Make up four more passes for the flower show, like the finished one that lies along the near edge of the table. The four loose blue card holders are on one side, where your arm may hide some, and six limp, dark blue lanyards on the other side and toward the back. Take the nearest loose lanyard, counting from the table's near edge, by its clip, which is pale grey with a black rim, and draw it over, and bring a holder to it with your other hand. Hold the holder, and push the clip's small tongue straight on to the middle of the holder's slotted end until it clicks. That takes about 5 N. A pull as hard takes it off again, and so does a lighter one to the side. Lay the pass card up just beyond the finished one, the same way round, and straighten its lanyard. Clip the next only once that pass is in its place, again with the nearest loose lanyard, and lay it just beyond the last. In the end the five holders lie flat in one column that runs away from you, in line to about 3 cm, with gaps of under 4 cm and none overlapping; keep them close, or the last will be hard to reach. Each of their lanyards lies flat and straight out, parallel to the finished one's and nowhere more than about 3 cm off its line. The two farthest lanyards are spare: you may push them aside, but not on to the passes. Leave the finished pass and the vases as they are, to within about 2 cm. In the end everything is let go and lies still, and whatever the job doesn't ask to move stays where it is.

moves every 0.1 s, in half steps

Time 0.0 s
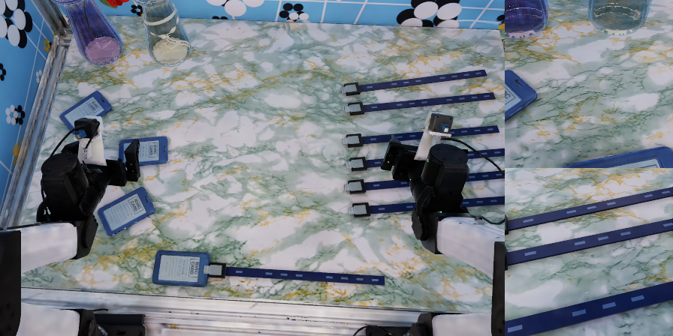C567 R580698348514547587599500484092 L424696349512540591599498488093

R487500491498484501470 L505502488496512501500
R473498481496468501470 L511506474494522500500
R468494472496458501483 L508504466492528500500
R472486469500456500500 L509498462494530500500
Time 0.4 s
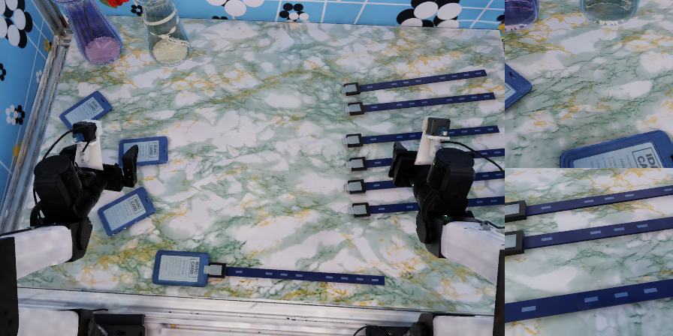C567 R578699346505550587600501493063 L424697347517542589598498483093

R470484471500456500500 L511496461494532502500
R468488470500454500500 L512498459494532502500
R465490467498454501500 L512502459494532500500
R466492464500454500500 L514504456492532500500
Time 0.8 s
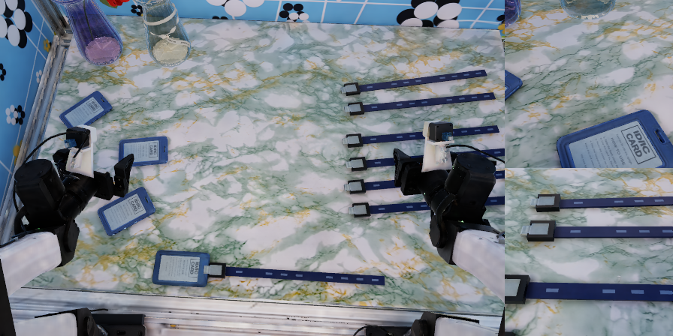C567 R576696342488549586599501514063 L423696342527544586595498470093

R466494462500454500500 L514504456492532500500
R466496462500454500500 L514502456494534500500
R466496462498454501500 L514500456494534500500
R466494462500454500500 L512498459496534499500
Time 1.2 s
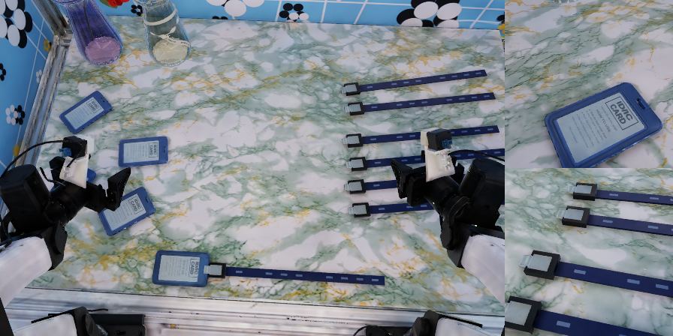C567 R573696337472551582595502531063 L422697336537547580591497460093

R466490464500454500500 L513492460498534501500
R469484466502454501500 L512486465500534500500
R470480469504454501500 L512484465501534502500
R470480469506454500500 L512484465500534500500
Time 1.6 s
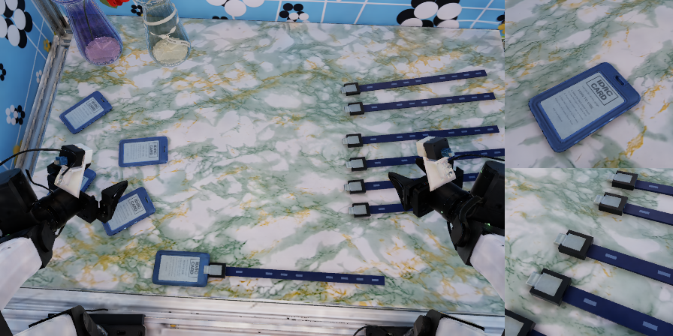C567 R571697332458552574588502548063 L422697331546550574586497449093

R469482466504452501500 L512486463500534500500
R471484465505454503500 L511486461500534500500
R470486463503454503500 L512488459500534500500
R469492461501454504500 L512490459499532498500
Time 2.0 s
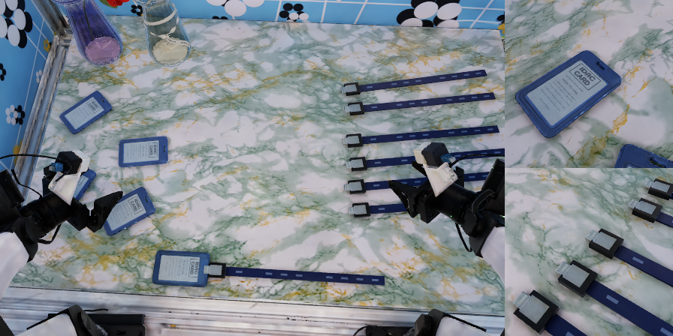C567 R569695329446552566577500564063 L421697326553552567579499438093

R469494459499454504500 L512492459499532498500
R471494461500456506500 L511494459499532496500
R471496461500458506500 L511494459499530496500
R473496460500460506500 L509494462499530496500
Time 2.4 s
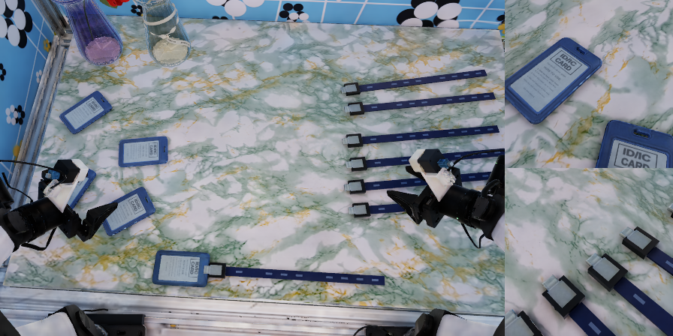C567 R567696325435554554563499577063 L420697322559554559571500429093

R474496462500460508500 L511498461499528496500
R476496463500462508500 L509500462498528494500
R474500462500462508500 L509504462498526494500
R473502460500462508500 L509506462500526492500
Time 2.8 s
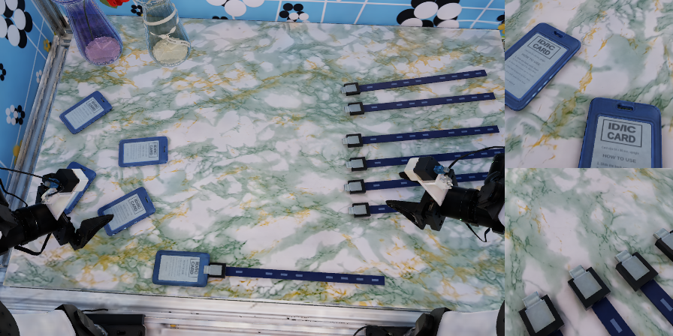C567 R565698322427555541548498587063 L419700317564557551562501421093

R473506460499462511500 L510510464500524492500
R473510460499462511500 L508512466500522492500
R473514460497464511500 L510512472500518494500
R473516460499466509500 L509510474500516494500
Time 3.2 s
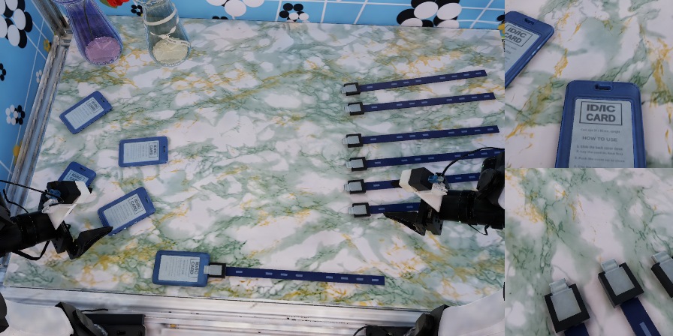C567 R563702318421554528532498595063 L419704314569557545553501415093

R478506469499476509500 L509502481498510494500
R484498476496486507500 L506496486498506492500
R488490483496492507500 L505490490498504492500
R490490486494494506500 L506490492495502491500
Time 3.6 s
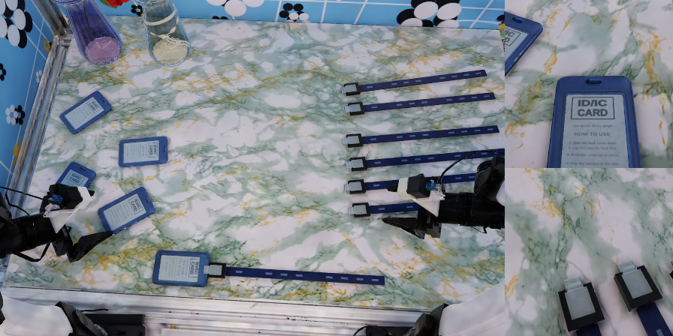C567 R562704316419554524525496597063 L419705312570557543550504413093

R490490486492496507500 L506490492493500492500
R490492486490498507500 L506490492493498492500
R490494486490498507500 L506490492493498492500
R491494490492500507500 L506492494496498493500
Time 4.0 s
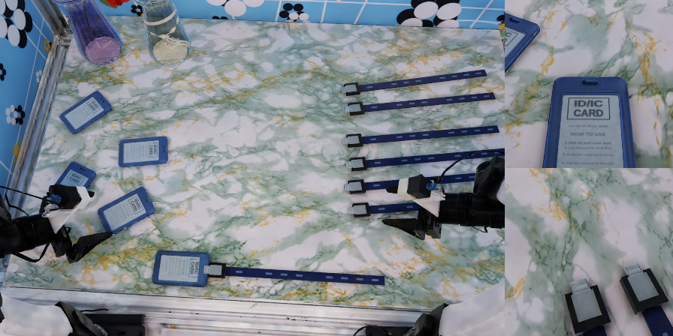C567 R562703315418553521524499597063 L420705312571556542550501413093

R494496494495500506500 L505494496498500494500
R497496497 L504496499
R498496501 L502496501
R499496502 L501496504
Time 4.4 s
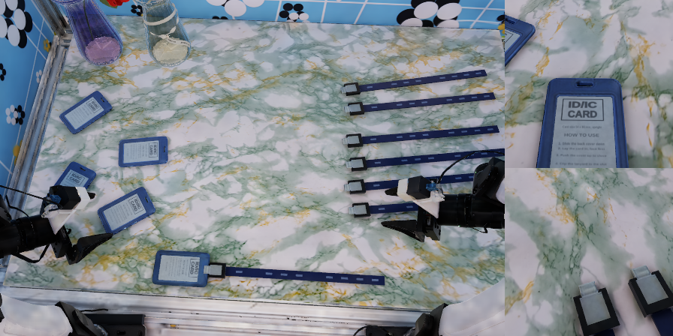C567 R561703314417552520524501597063 L420704311572556541550499413093

R499496504 L501498504
R499498504 L501498504
hold
hold
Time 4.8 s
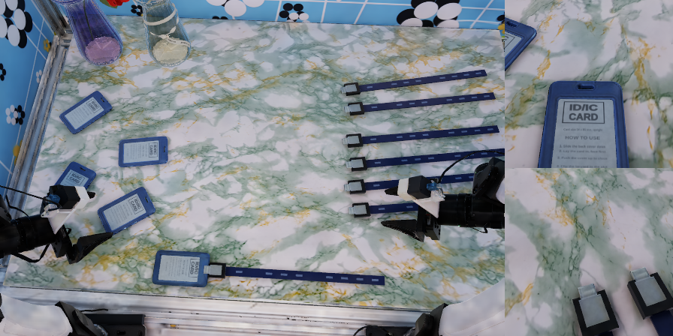C567 R561703314417552520524501597063 L420704311572555541550499413093

hold
hold
hold
R494508508 L497510505
R488516516501502498500 L497518509503498503500
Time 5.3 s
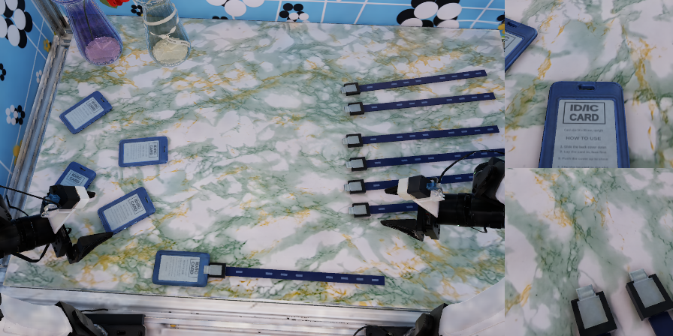C567 R560703315417551520524500597063 L420704312573555542550499413093

R480520517 L499524509
R474522512 L500524508
R473526506 L505528503
R475524506 L508530500498500499500
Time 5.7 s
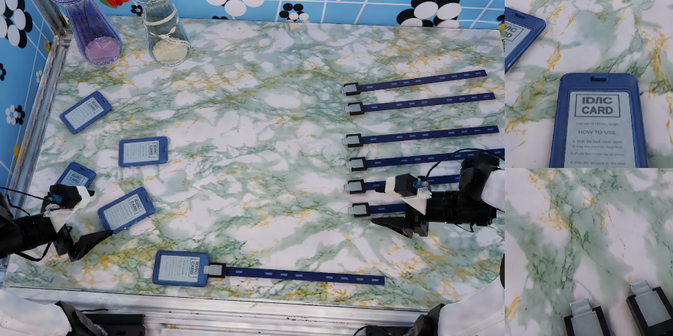C567 R556706316417552520523500597063 L419708313571555543551502414093

R479526506500502500500 L510530499
R481528506 L511528497
R486530502 L511526497497500497500
R489530499 L511524497
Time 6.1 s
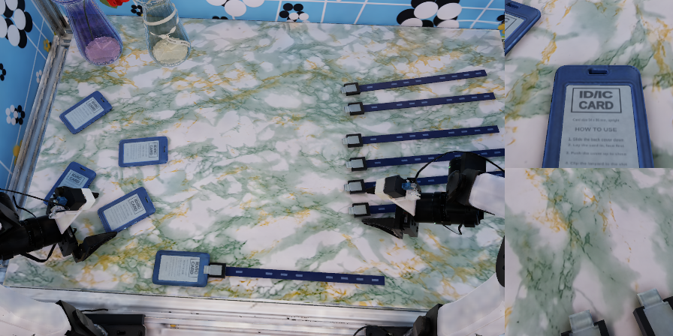C567 R553710317417552519523500597063 L419711313572555543551501414093

R494526500 L510522497
R496524501 L509520495
R498522499 L508520493
R497520497 L508520493
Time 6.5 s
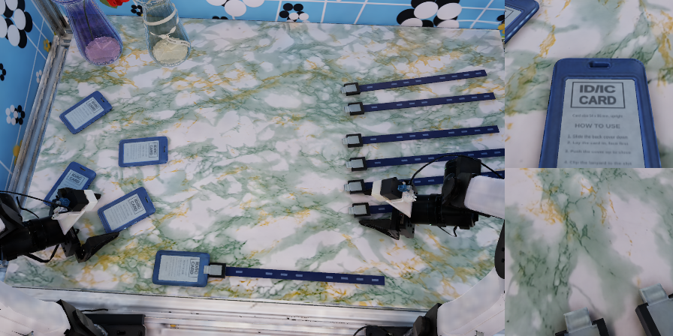C567 R553713317417552520523500597063 L420714314572555543551501414093

R499518496 L508520493
R499516496 L508518493
R499514496 L508514493
R498508494 L508508493
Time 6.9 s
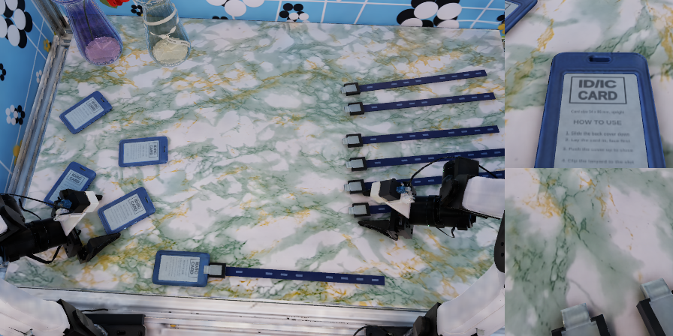C567 R553715318417552520523500597063 L420715314572554543551501414093

R496506495 L508508493
R496504495 L508508493
R498504492 L508508491
R498504492 L508508491
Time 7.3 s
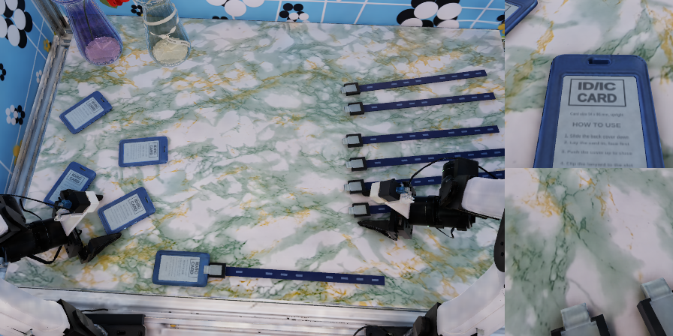C567 R553715317417552520524499597063 L420716314572554544551501414093

R498502494 L504508493
L503506495
L501506496
L501506496495502504500
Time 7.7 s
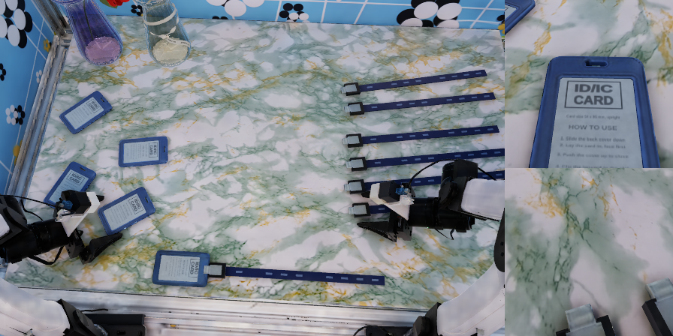C567 R552715317417552520524500597063 L421716314573553544551501414093

L501506496
L501506496
L499506496
L498506494
L499506496
L499506496
L499506496
L499504496
L499504496
L499504496
L499504496
L499504496
L499504496
L499504496
R500502500500500500460 L499504496497500503460
R500502500500500500460 L499504496497500503460
R500502500500500500468 L497504497497500503479
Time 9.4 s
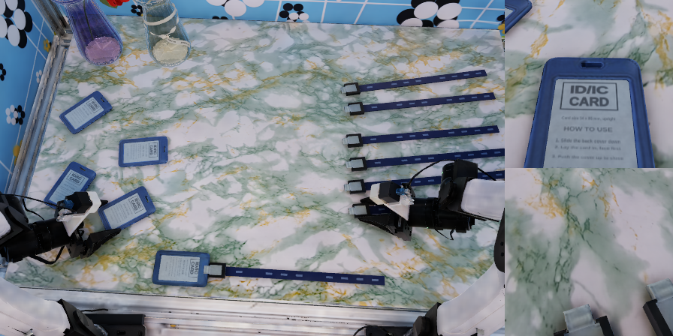C567 R552715317417551521524500597035 L421716314573553543551500414068

R500502500499500498480 L497504497497500503486
R500502500498500499480 L497504497497500503486
R502502499498500501480 L497504497497500503486
L497504497
L497504497
R491478478496498499490 L503478491496500495490
R484454453494498500490 L510454484497502489490
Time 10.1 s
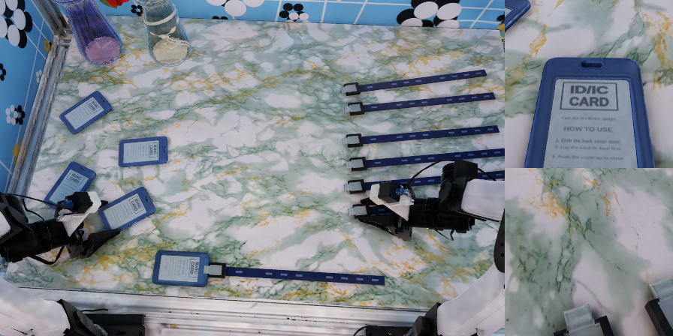C567 R552715315417552520524501597035 L422715313573554542550499414068

R468448430496494499490 L512428486500504485490
R455452422498492501490 L515408495507504481490
R456472430497492503490 L513404509514502479490
R448486439497492503490 L522410516519508482490
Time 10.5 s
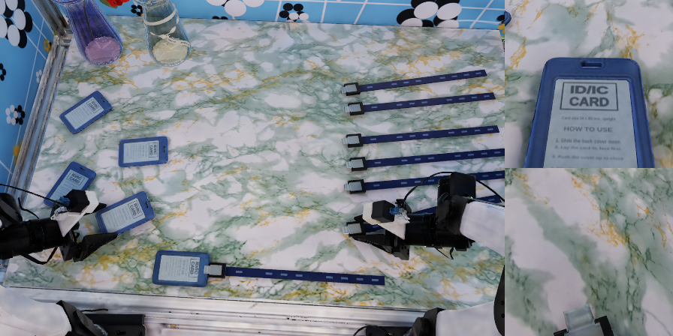C567 R547708305417553517520500598035 L423709309575556535547494412068

R441492449499494502490 L535422519519514482490
R443492463501494502490 L538430522522514483490
R437488486505498503490 L542444523520516483490
R428484505505502503490 L541454523520514483490
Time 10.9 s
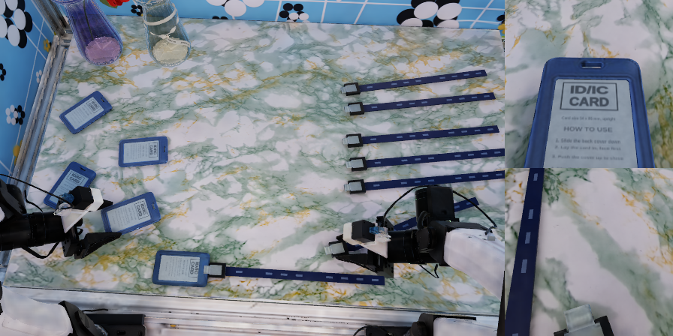C567 R535708294416554509512503599035 L428704309579555527537493407068

R417482509507502504490 L544460526521516485490
R413480522508506506490 L544464526521516485490
R411478538509510508490 L546468526518516484490
R410476546509510508490 L546472526518516484490
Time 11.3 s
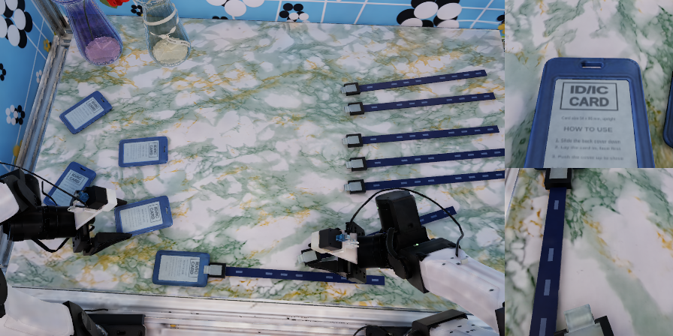C567 R522708292416555505507503600035 L434704308581556518525494403068

R434478545509512508490 L533472526516510485490
R434480549509510508490 L533474527516510485490
R423480557511506507490 L538476528516512485490
R414480555511500507490 L542478529516516485490
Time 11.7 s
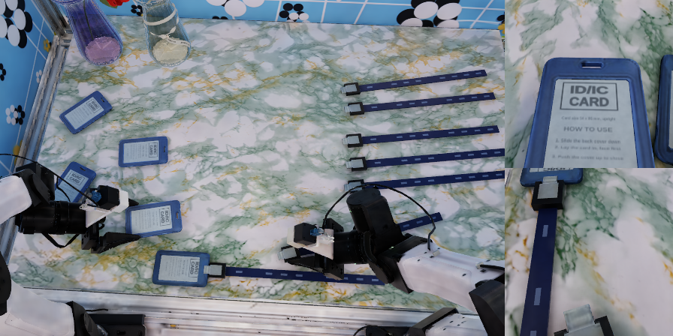C567 R512710294418557503508506600035 L439705308582556509515494401068

R408476563513500509490 L548480527516518485490
R410474567514502510490 L546484528514516485490
R409476565513502509490 L547484530516516485490
R410486563513502509490 L547494530514514485490
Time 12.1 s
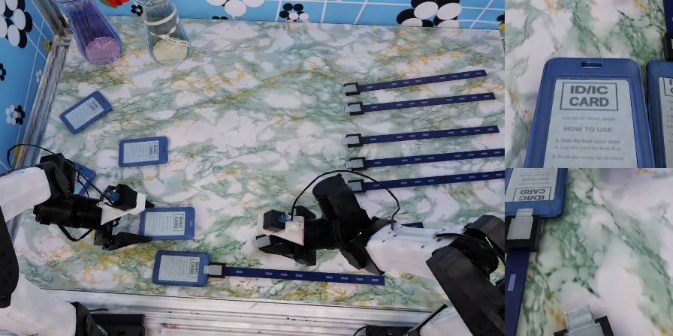C567 R500711300418557502506505600035 L445707307582557498502494400068

R416494559511502509490 L545498530515512487490
R423500555511502509490 L541500531513510488490
R441494545511502509490 L533494532512506486490
R445486538512502511490 L525494534510500484490
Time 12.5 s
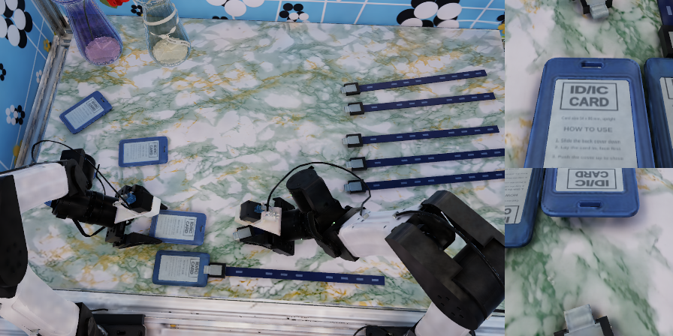C567 R491715305419558502506505600035 L450711307580559492493495400068

R447480533512500511490 L520494532510498484490
R446482529510500512490 L519496530510498484490
R451482525510500512490 L519494530510498484490
R461482522510500512490 L519488528509496483490
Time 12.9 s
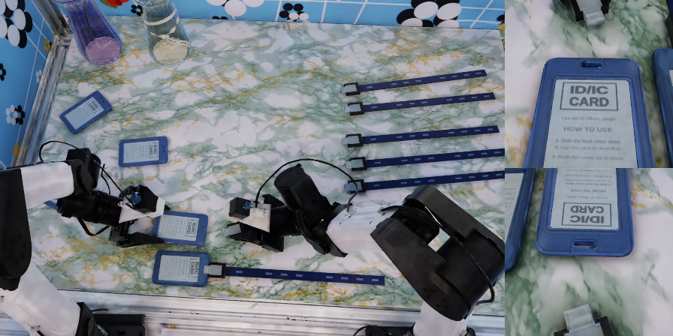C567 R486715307418558502506505600035 L450713308579560491492495400068

R471484521509500510490 L516488526510496484490
R479488519509500510490 L515494523509496489490
R481492518509500510490 L514498519510496491490
R482492516509500510490 L512498517508496491490
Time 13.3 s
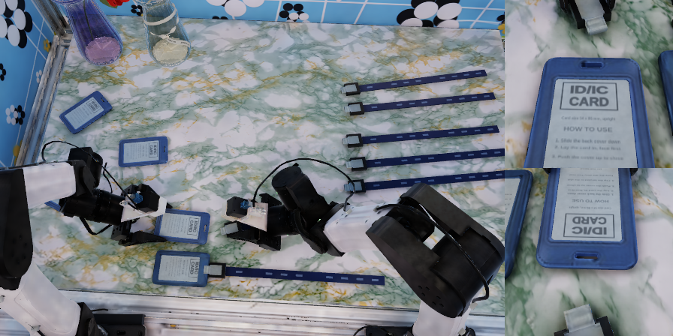C567 R485715307418557503506504600035 L451714309580560492492496400068

R484494515509500508490 L510502514506496492490
R485498513506500506490 L508504512505496490490
R487498512506500506490 L508504512505496490490
R487498512506500506490 L507504510506496492490
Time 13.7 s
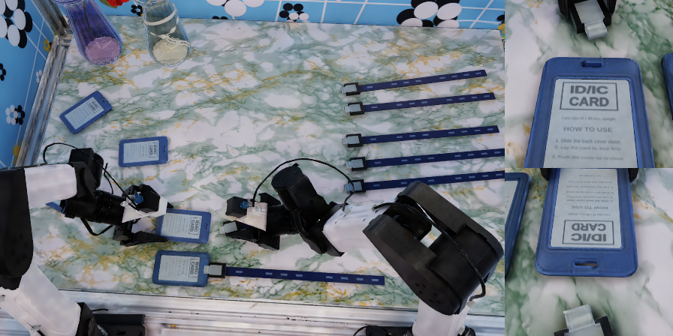C567 R484715308417556503506502600035 L452714309580559493493497400068

R488498510506500505490 L505502511504496493490
R488498510506502505490 L505502511504498493490
R490498509 L505500509505498494490
R490498509 L505500511505498494490
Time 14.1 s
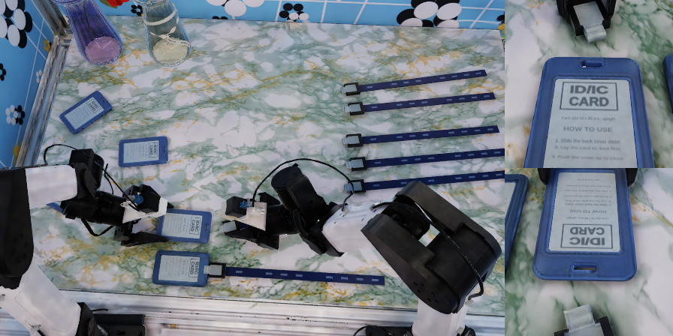C567 R484715308417555504506501600035 L452714309581558493493498400068

R492498507 L503500510505498494490
R494498506 L503500510503498495490
R495498504 L502498506
R496498501 L501496504
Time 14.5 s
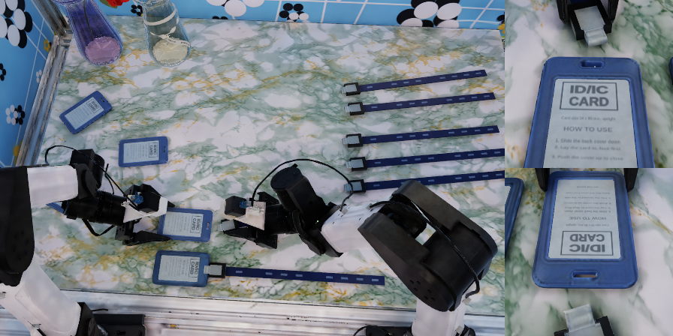C567 R483716309416554505507500600035 L452715310582557494494499400068

L501496504
hold
hold
hold
R498478507504498505524
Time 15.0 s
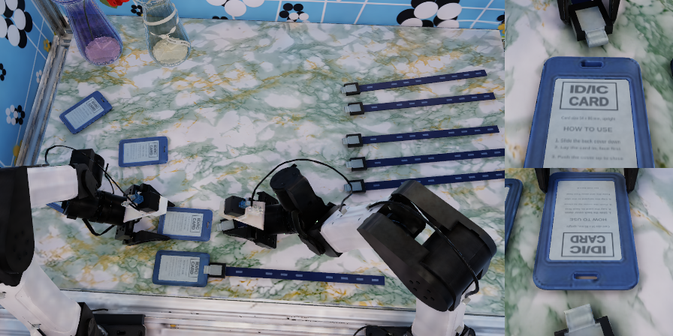C567 R483716309416554506507500600036 L452715310582557494494499400068

R497460511507498510524
R504436513513498515519
R510412514517498520500
R533388507517496520500
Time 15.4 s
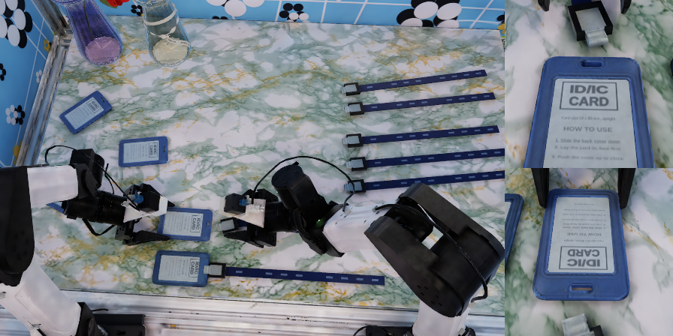C567 R483710310414551508507497600057 L452715310582557494494499400068

R558382499513496515500
R595424490502496501500
R619470480493494490500
R606530472483494484500
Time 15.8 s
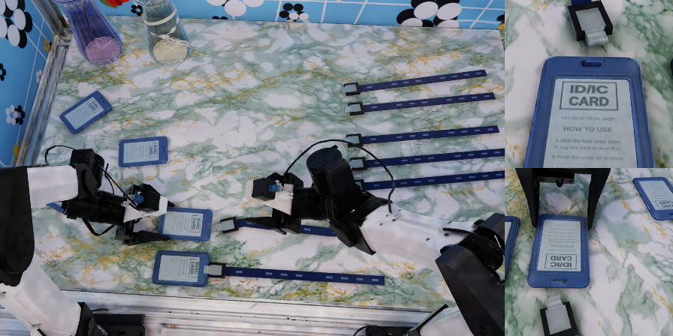C567 R496697314413548513511492599057 L452715310582557494494499400068

R579562463477492486500
R540550461481488493500
R519528467487488500500
R509506476495490504500
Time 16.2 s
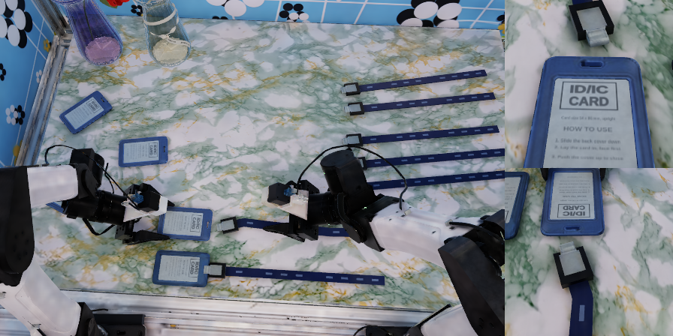C567 R502704311416554508509499600057 L452715310582557495494499400068

R507498483497494505500
R508498485497494503500
R508498485497496503500
R507498489
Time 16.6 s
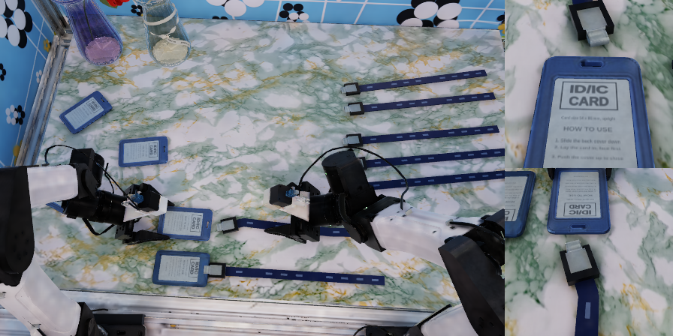C567 R503705310416553506507501600057 L452715310582558495494499400068

R504496493
R501492498
R500492500
R500492500
